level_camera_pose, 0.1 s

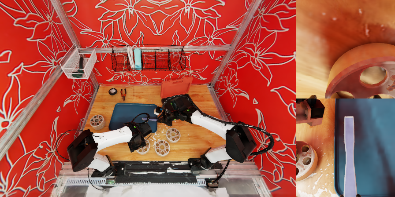R 53 715 397, -78 62 9, 11 0 99, 12. L -88 827 258, 0 100 0, 91 0 42, 59. Camera 865, -2 77 64, 100 2 0
R513679349422562509511500599012 L478707314500600500591500542059

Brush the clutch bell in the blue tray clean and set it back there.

R513679349422563509511500599000 L478709314501600500590499543060
